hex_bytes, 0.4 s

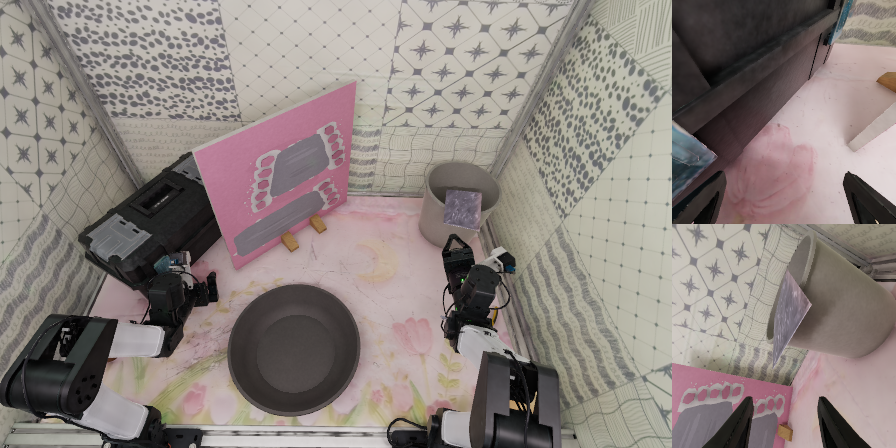R 316 710 507, 8 12 99, 38 91 -15, 51. L -347 844 483, -6 47 88, 100 -3 8, 93. Camera 903, 3 78 62, 100 -3 0

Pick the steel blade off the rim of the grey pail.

8DB7778478768C4B28735800800800800800800000
